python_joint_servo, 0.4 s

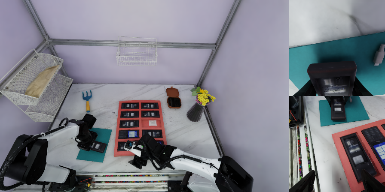R joints 57 70 32 -8 -13 -14, 140 -10 88, 16 68 -72, 97 -24 -1, 80. L joints -12 83 41 -47 -1 -89, 206 259 19, 0 0 -100, 97 -24 0, 55. Camera -98 -54 862, 65 0 -76, 3 -100 3
right.servo_j([0.998, 1.225, 0.552, -0.138, -0.226, -0.248])
right.gripper.move(0.080)
left.servo_j([-0.209, 1.455, 0.710, -0.828, -0.014, -1.549])
left.gripper.move(0.055)

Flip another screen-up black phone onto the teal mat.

left.servo_j([-0.202, 1.455, 0.711, -0.833, -0.008, -1.549])
left.gripper.move(0.040)
